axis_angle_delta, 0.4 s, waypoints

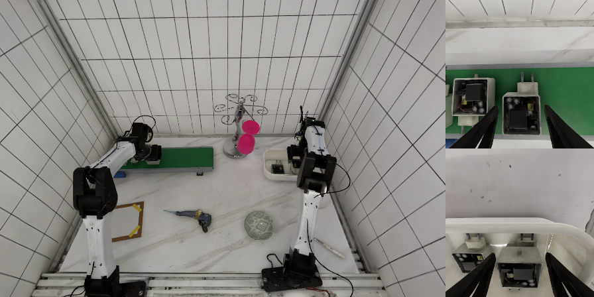R 475 -476 52, 7 0 -100, -16 -99 -1, 77. L 557 234 88, 50 -3 -87, -7 -100 0, 72. Camera -135 -68 860, 67 -4 -74, -9 -100 -2

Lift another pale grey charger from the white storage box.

right position: -0.1 0.0 -0.2; rotation: 0.11 0.36 0.93 0.5; gripper: 6.6
left position: -0.5 -0.2 2.4; rotation: -0.19 -0.98 -0.06 2.4; gripper: 7.3
